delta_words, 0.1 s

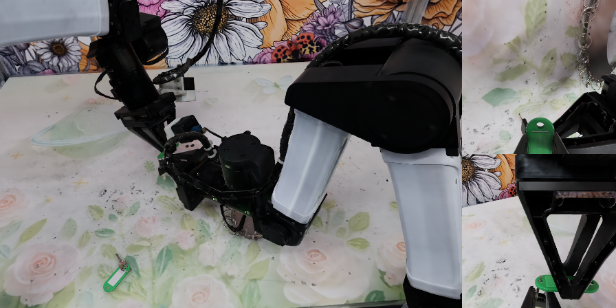R -121 428 409, -82 14 55, 56 0 83, 10. L -127 413 438, 34 91 -25, 75 -42 -51, 20. Camera 512, -1 71 71, 100 2 0

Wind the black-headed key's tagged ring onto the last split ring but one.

R left 1 down 5 tipnear 1 tipright 1 close 1 L right 0 close 5
